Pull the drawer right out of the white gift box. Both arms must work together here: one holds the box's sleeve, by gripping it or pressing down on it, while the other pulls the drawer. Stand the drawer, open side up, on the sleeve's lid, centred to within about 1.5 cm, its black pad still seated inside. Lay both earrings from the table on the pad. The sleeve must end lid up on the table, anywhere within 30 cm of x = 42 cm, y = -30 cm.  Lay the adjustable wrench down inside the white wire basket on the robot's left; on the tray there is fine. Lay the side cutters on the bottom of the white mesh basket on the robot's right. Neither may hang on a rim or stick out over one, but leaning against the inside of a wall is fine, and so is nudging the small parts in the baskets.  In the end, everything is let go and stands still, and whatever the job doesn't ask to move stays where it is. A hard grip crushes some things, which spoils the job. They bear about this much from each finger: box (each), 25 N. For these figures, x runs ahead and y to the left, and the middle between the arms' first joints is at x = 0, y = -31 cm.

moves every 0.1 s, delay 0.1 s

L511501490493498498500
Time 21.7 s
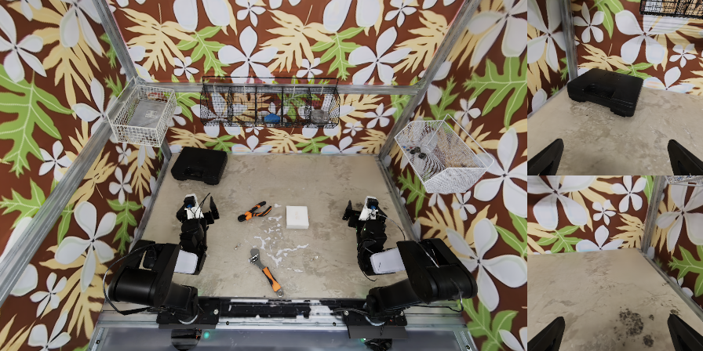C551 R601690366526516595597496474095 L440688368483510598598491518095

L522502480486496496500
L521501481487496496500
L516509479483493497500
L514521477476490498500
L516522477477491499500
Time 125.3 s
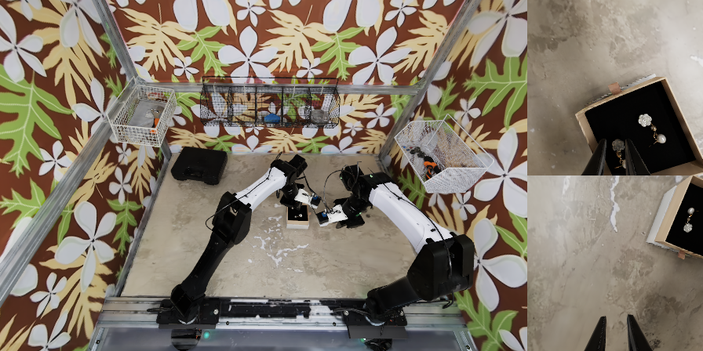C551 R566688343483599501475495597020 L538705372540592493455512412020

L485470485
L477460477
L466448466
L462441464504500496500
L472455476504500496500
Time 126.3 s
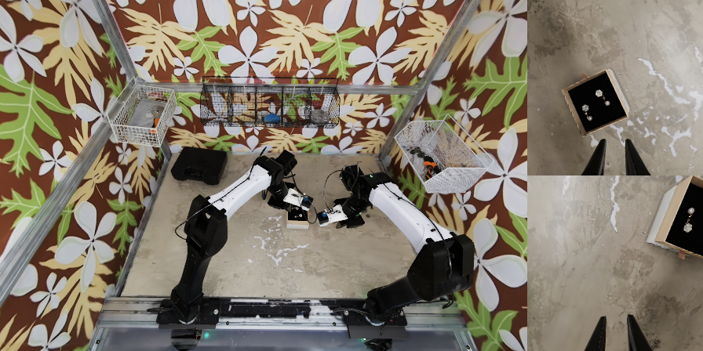C551 R566688343483599501475495597020 L526688358541591493454514412020

L497501501
L498499502
L498498501
L499498501
hold
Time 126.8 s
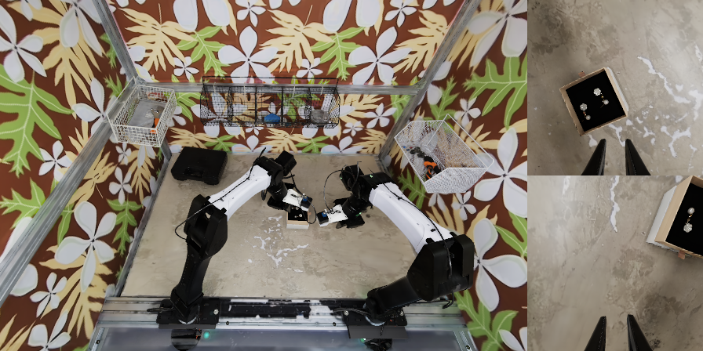C551 R566688343483599501475495597020 L526689359540591492454513412020

L499498500
L500497501
L499498501
L500497500
L500497500
L499497501
L500497500
L500497500
L500498500
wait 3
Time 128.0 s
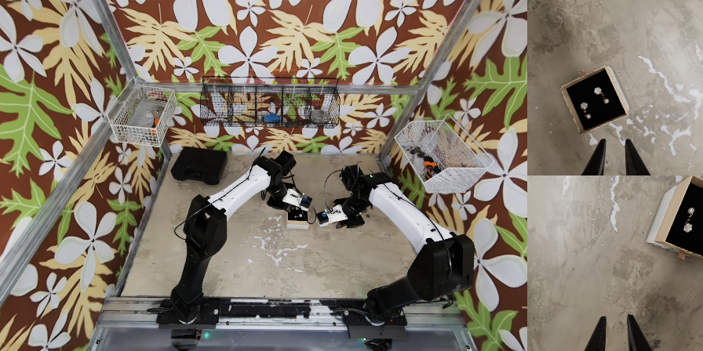C551 R566688343483599501475495597020 L526688359540591493455514412020

hold
hold
hold
hold
hold
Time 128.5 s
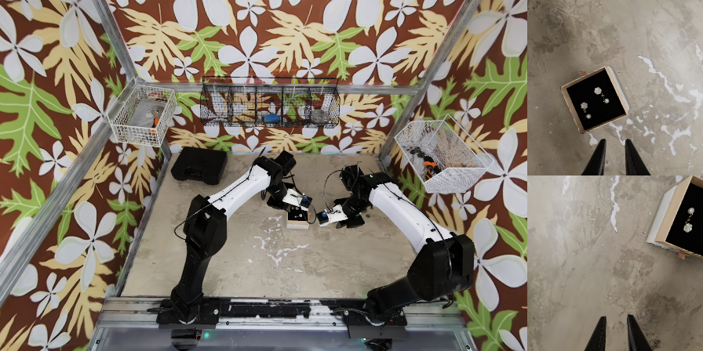C551 R566688343483599501475495597020 L526688359540591493455514412020

hold
hold
hold
hold
hold
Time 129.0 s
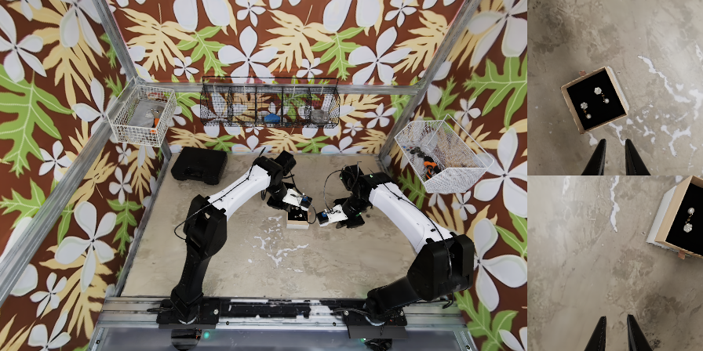C551 R566688343483599501475495597020 L526688359540591493455514412020

done
